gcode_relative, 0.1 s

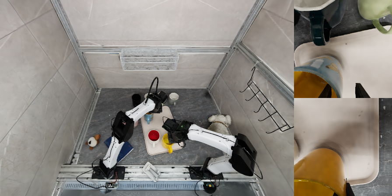R 187 -117 88, 20 -2 -98, 7 -100 3, 7. L 408 8 108, 38 0 -92, 0 -100 0, 34. Camera -116 68 891, 64 0 -77, 0 -100 0

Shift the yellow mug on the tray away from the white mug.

T1 G91 G1 X-0.6 Y-4.5 Z7.4 A0.1 B-0.1 C0.0 S0.0
T2 G91 G1 X-2.2 Y2.4 Z15.4 A-0.2 B-0.1 C-1.1 S33.8
